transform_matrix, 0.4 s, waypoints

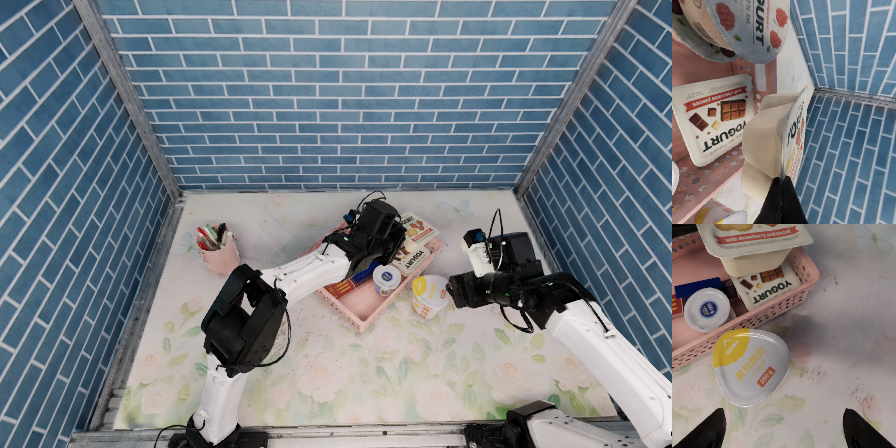R 285 -231 182, 56 14 -82, 25 -97 1, 79. L 427 -102 176, 60 -60 -54, 38 -38 84, 3. Camera -115 77 874, 64 -2 -77, -2 -100 1
right matrix: 0.791 0.250 0.558 0.285 0.209 -0.968 0.138 -0.231 0.575 0.007 -0.818 0.182; gripper: 0.079
left matrix: 0.708 0.380 0.595 0.427 0.706 -0.378 -0.599 -0.102 -0.003 0.844 -0.536 0.176; gripper: 0.003

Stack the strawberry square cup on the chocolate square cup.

left matrix: 0.712 0.381 0.590 0.429 0.702 -0.380 -0.602 -0.108 -0.005 0.843 -0.537 0.142; gripper: 0.000
